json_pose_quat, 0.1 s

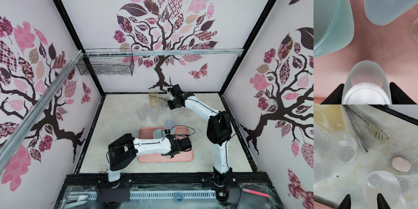R 476 -64 155, 51 17 -84, 39 -92 5, 36. L 173 -23 73, 37 2 -93, 13 -99 3, 62. Camera -138 47 896, 64 0 -77, -1 -100 -1
{"right": {"position": [0.476, -0.064, 0.155], "rotation": [0.032, -0.939, -0.198, -0.280], "gripper": 0.036}, "left": {"position": [0.173, -0.023, 0.073], "rotation": [0.001, 0.980, 0.065, 0.187], "gripper": 0.062}}

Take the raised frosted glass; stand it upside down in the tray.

{"right": {"position": [0.471, -0.069, 0.133], "rotation": [0.015, -0.947, -0.199, -0.251]}, "left": {"position": [0.175, -0.012, 0.067], "rotation": [-0.033, 0.978, 0.071, 0.194], "gripper": 0.057}}
